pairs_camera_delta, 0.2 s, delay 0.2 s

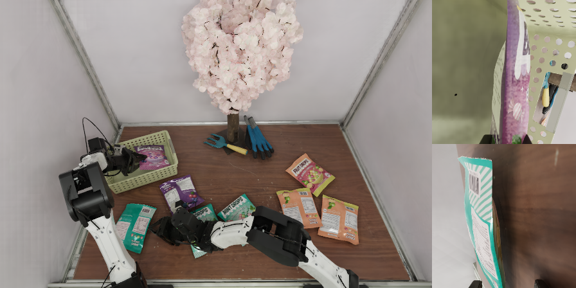R -219 311 862, -86 13 50, 45 66 60, 40. L -308 65 1019, 66 -8 75, 34 -85 -39, 20. Camera 882, -2 -64 -76

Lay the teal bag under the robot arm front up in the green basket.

R: position x=-21 y=+10 z=+18 rotation rx=-0.6 ry=+1.3 rz=-1.1 grip=+1 | L: position x=-4 y=+16 z=+11 rotation rx=-4.2 ry=-4.2 rz=+3.6 grip=+14
